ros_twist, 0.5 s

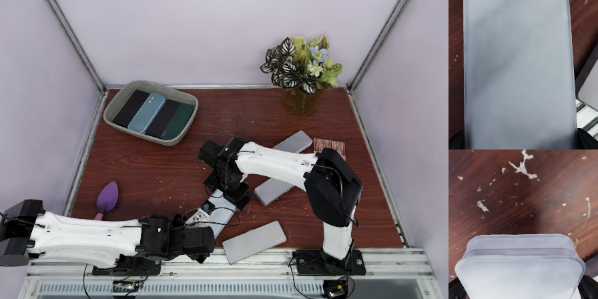R 183 6 73, -13 9 -99, -61 -80 0, 94. L 71 91 74, 36 -27 -89, -61 -79 -1, 90. Camera -111 10 846, 53 0 -85, 0 -100 0

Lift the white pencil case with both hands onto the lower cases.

right_twist: {linear: {x: -0.001, y: -0.002, z: 0.015}, angular: {x: 0.07, y: -0.05, z: 0.00}}
right_gripper: {position: 0.095}
left_twist: {linear: {x: -0.001, y: -0.002, z: 0.000}, angular: {x: 0.00, y: 0.00, z: 0.00}}
left_gripper: {position: 0.075}
